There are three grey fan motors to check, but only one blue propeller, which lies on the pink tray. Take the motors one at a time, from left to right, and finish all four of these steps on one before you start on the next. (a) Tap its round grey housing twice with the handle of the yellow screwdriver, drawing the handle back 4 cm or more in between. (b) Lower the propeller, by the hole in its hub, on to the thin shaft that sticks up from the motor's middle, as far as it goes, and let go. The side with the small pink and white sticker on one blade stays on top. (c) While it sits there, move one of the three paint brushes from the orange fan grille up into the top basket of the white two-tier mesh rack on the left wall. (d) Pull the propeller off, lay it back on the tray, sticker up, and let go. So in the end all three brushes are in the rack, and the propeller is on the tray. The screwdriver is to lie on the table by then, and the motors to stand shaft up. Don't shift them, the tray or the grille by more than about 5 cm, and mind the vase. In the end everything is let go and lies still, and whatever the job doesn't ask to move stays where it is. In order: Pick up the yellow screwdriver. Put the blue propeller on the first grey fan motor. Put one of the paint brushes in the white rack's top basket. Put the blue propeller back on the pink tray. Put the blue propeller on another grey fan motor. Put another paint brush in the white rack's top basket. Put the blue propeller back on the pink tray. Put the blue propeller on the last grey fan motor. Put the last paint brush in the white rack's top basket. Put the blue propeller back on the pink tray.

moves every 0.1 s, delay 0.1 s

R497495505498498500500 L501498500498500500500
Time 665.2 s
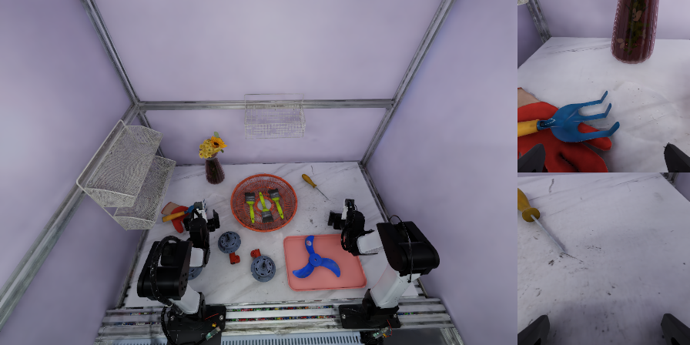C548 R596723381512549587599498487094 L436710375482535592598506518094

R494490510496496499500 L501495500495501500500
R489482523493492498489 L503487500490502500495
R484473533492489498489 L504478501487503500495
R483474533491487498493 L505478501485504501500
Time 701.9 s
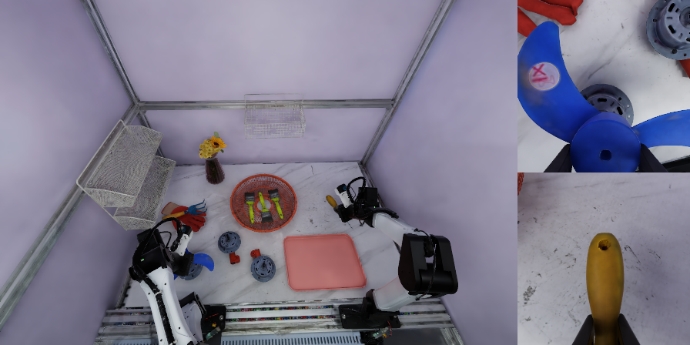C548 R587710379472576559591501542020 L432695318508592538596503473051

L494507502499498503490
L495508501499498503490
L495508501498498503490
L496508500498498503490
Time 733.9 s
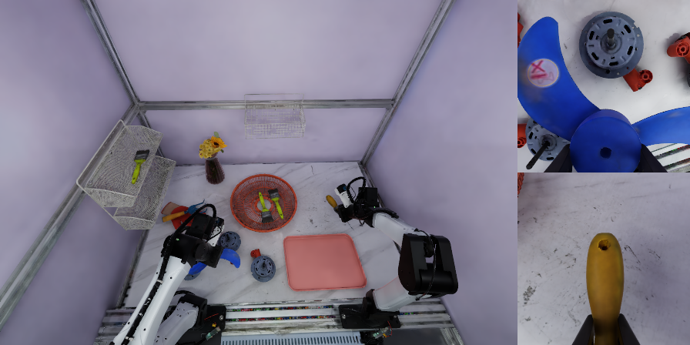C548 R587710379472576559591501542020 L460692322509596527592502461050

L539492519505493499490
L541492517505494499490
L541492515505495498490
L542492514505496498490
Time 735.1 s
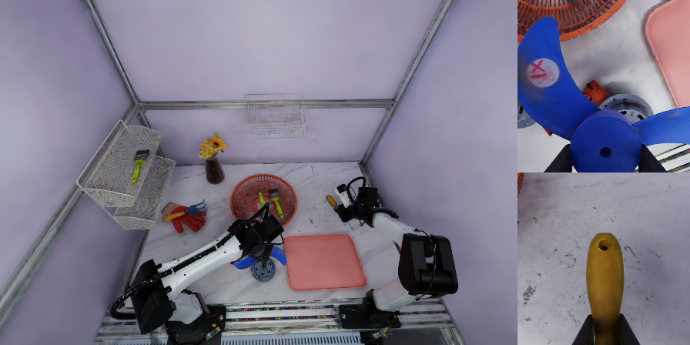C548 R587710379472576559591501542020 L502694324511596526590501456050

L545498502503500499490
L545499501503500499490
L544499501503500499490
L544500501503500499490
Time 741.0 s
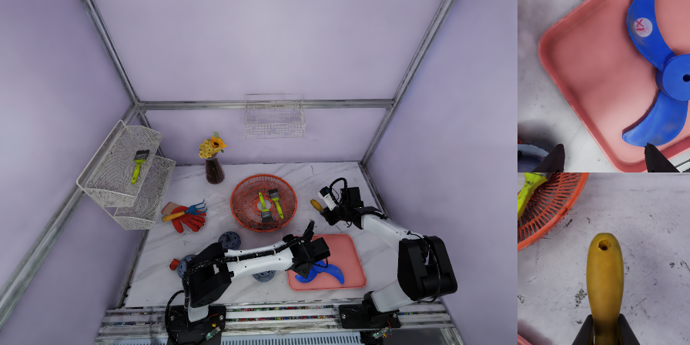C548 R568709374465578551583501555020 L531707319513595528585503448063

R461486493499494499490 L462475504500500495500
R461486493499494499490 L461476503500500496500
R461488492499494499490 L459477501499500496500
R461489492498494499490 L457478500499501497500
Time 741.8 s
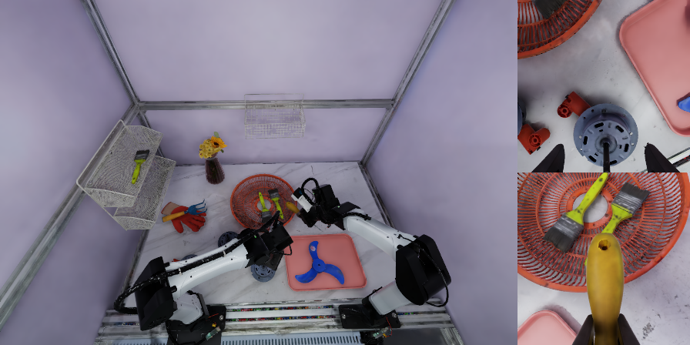C548 R539700367456579543569500572020 L503696323516593532587502451063

R461497492497495498490 L455487496497502498500
R460496493498494499490 L456488496498502498500
R459496493498494499490 L456489495498503498500
R460497492498494499490 L456489495498503498500
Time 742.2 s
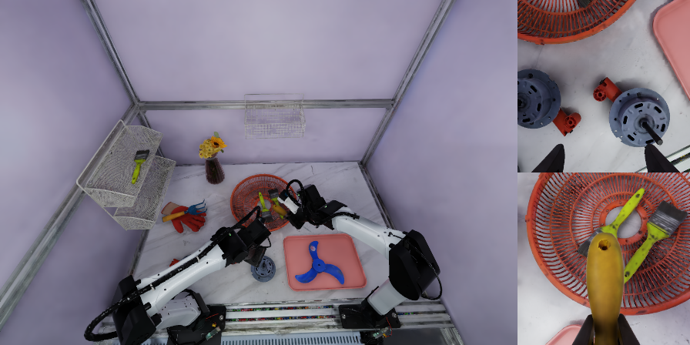C548 R525698363452579538562500578020 L488692325515593533588502453063

R459497492498494498490 L457489494498504498500
R459496492498493499490 L459490494498504498500
R459496493498493499490 L460490493497505498500
R459497492498493499490 L460491493497506498500
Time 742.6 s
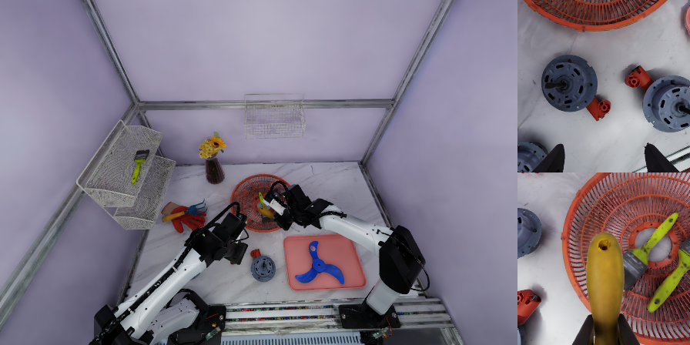C548 R513696360449579533555500583020 L474690326515593534590502456063

R458498491498493499490 L461491492498506498500
R458498490499493499490 L463490492499507497500
R461499490499494499490 L468489492499508497500
R473501493499496499490 L481490492500509496500
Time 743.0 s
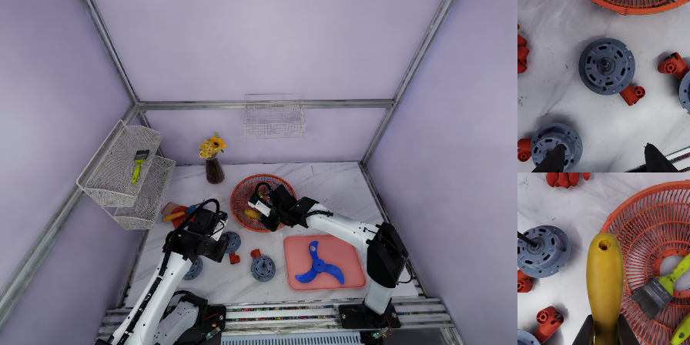C548 R497693356445578528546500589020 L456688326511594532591503459063

R478501495499497499490 L488489494501510495500
R481502497498497498490 L492486497502509495500
R480502498499497499490 L491485499503507495500
R481503496499497499490 L494485500503506495500
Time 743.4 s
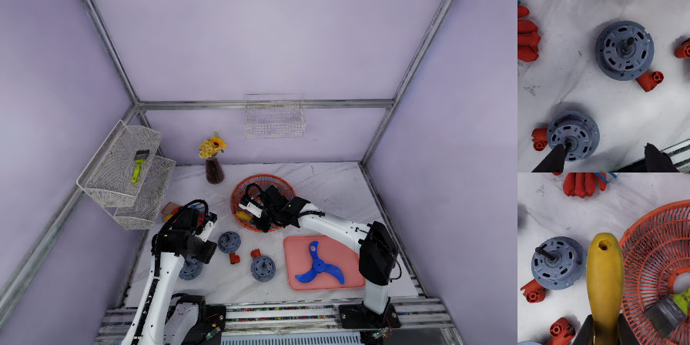C548 R491692355444578526542500591020 L450688325512595530590502457063

R484504495498497499490 L497487499503506495500
R489504497 L502488499503505495500
R491504498 L503488499504505495500
R492504497 L503488500504504495500
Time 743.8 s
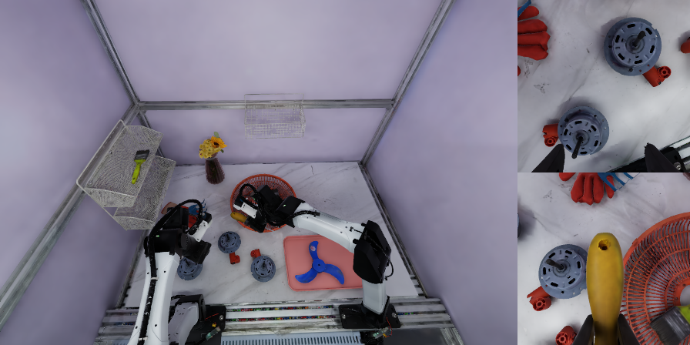C548 R487691354443578525540500592020 L446686324513595530589503454063

R490504497499498499490 L500488501504502495500
R488504497 L500487502504502495500
R489504498 L500487502504502495500
R492505498 L503488501503503495500
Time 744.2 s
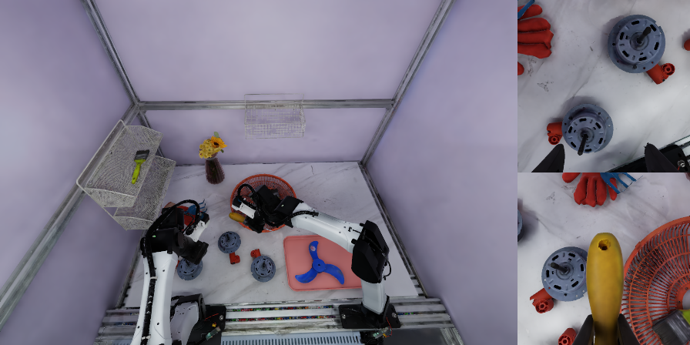C548 R485691354442578524539500592020 L443686324513595530589503455063

R494505499 L506488501504503495500
R496505499 L508489501504503495500
R496505499 L508489501504502495500
R496505500 L508489501503501495500
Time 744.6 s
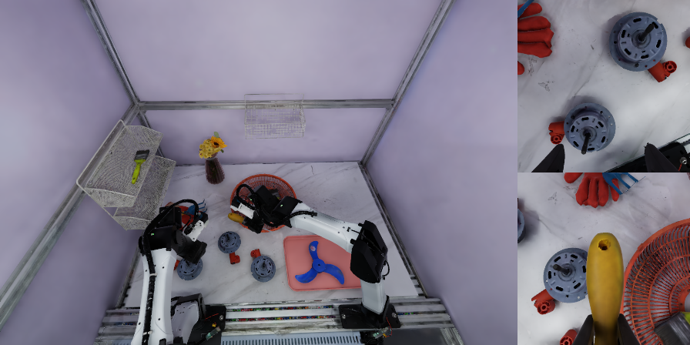C548 R485691353442578524539501592020 L443686324513595529588502453063

R496505500 L508489501504501495500
R496505500 L507491501503501495500
R498503499 L505494500502501496500
L503496499
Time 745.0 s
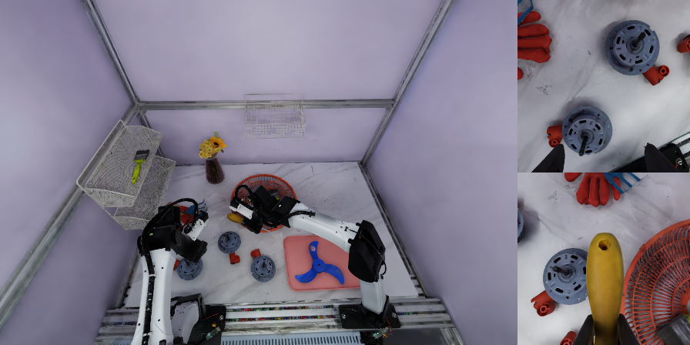C548 R484692353443579523538501592020 L444684325517594531588500453063

L502498500
hold
hold
hold
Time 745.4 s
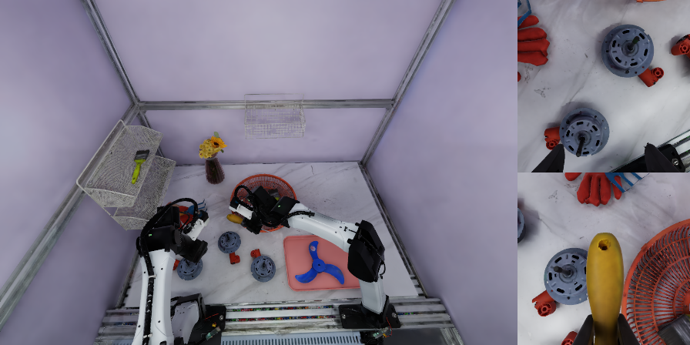C548 R484692353443579523538501592020 L445684325519593531588498452063

hold
R494512495502498503490
R488525489503496506490
R489526489503496506490
R490528486503496505490
R487521489504498507490
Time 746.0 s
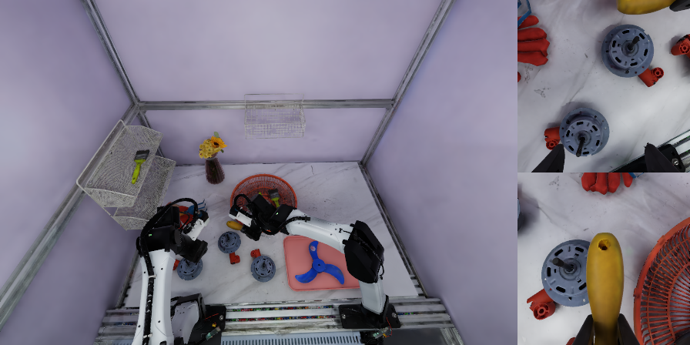C548 R482701350443579521536501593020 L445684325519593531588498452063

R489528491503499506490
R492535493502500505490
R497531498502500504490
R503528501502501503490
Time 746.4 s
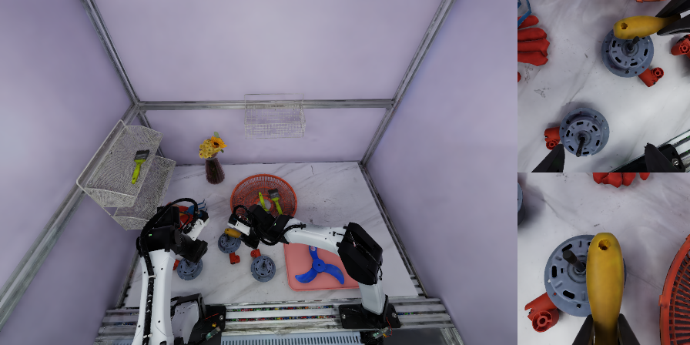C548 R479710346438576521534501594020 L445684325519593531588498452063

R507522500
R511522498
R515497503498500497490
R517474507497500495490
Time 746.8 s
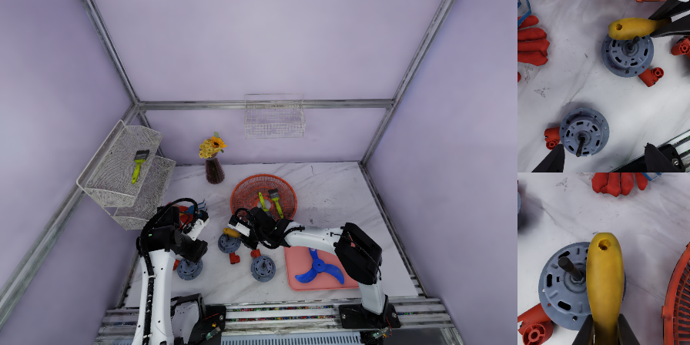C548 R478711347434572524534500594020 L445684325519593531588498452063

R517454516497500495490
R514436525
R511447518
R510472504
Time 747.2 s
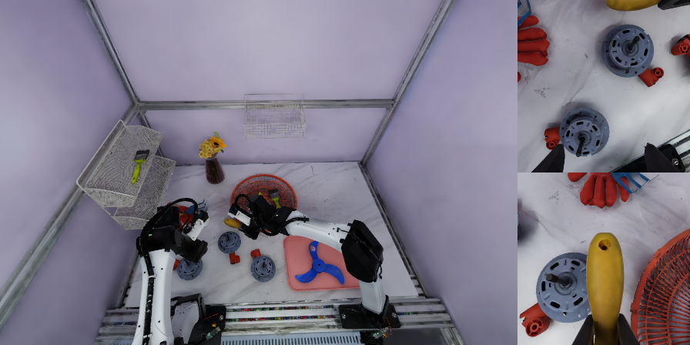C548 R479694356436572526537500593020 L445684325519593531588498452063

R507509483497497496490
R499526472497497496490
R495535470499497498490
R493536474
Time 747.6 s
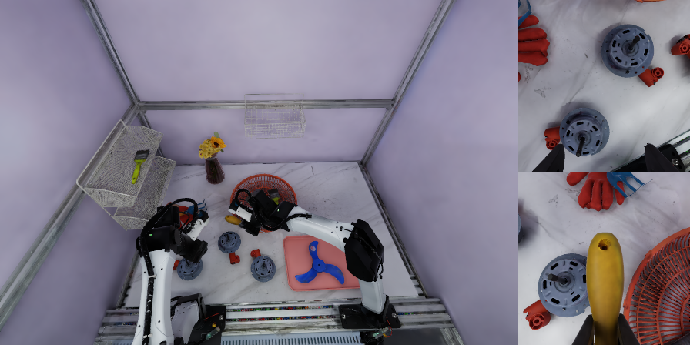C548 R481699352439576522535501593020 L445684325519593531588499452063

R494535487502500503490
R495534497503501504490
R499530502503502505490
R504529503502501503490
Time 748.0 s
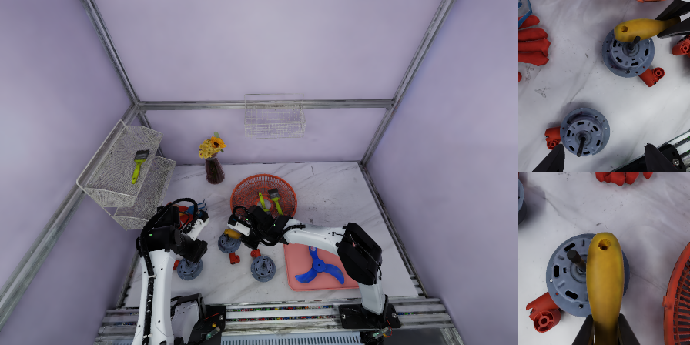C548 R479710346438576521534501594020 L445684325518593531588499452063

R509525501
R512524499
R515500502498501496490
R517477507497500495490
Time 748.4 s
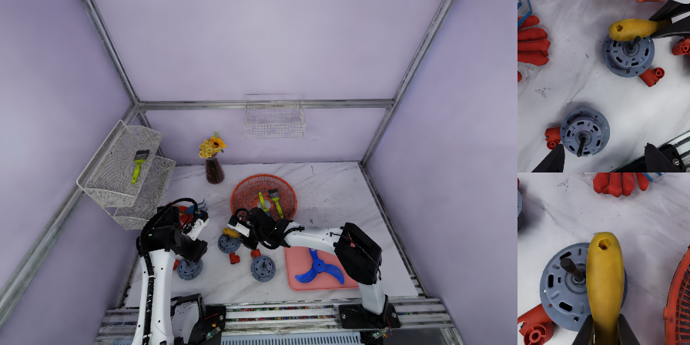C548 R478711347434572523534500594020 L445684325518593531588499452063

R518455517497500495490
R516435526499500497490
R511445518
R510469504
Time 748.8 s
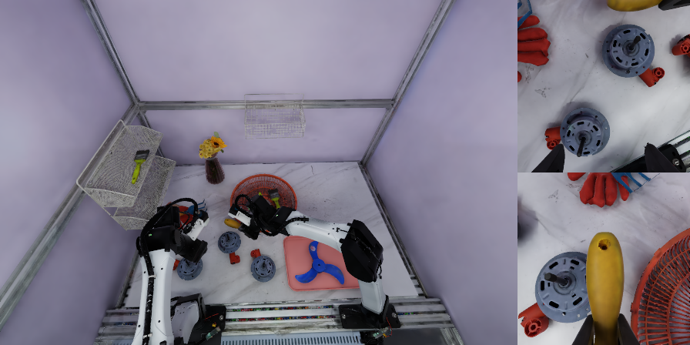C548 R480695356436572526537500593020 L445684325518593531588499452063

R511496491497497497490
R509503488497497497490
R506499492499497499490
R504497494
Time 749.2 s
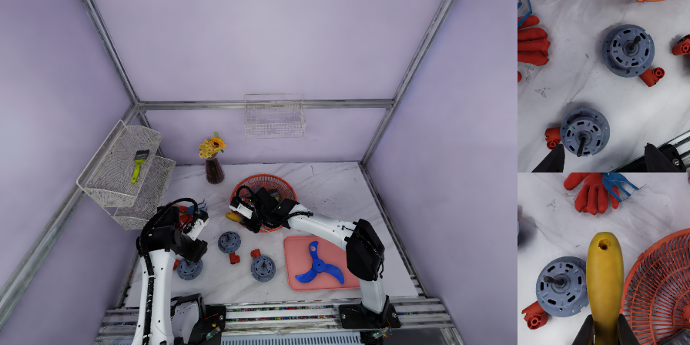C548 R482695356438575524537501593020 L445684325518593531588499452063

R503496495
R503495496
R502494498
R501495500
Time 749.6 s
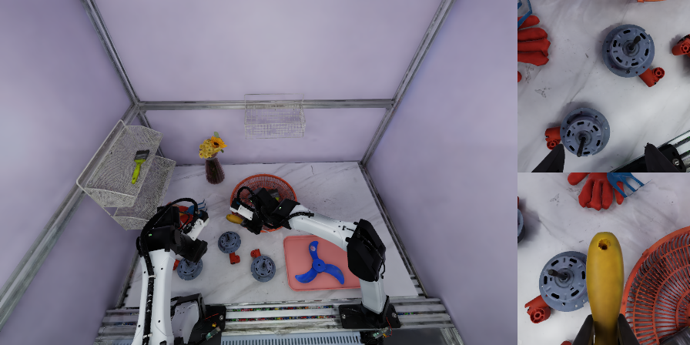C548 R483695354438575522535501594020 L445684325518593531588499452063

R500497501
hold
R499501501
R499501502
R499501501
hold
hold
R499501502
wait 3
R506502503499502499490 L506501499
R512503504499503499490 L513502498
R526505506499505498490 L526505497
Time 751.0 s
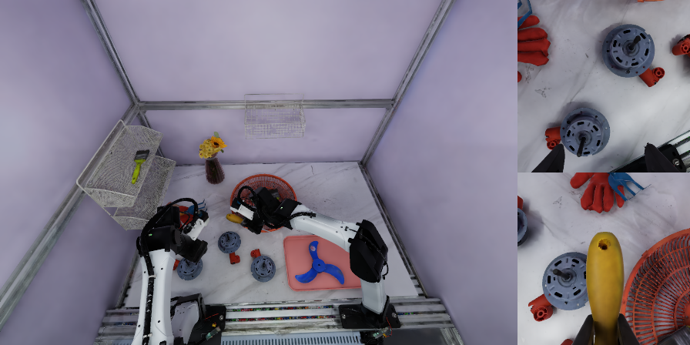C548 R483694354438575522534501594020 L446684325519593531587499451063

R539506508498508498490 L536507496
R546501511499510499490 L540508497500496500505
R545496513500511500490 L539507499501493500505
R543495513501511500490 L537507501501491500500
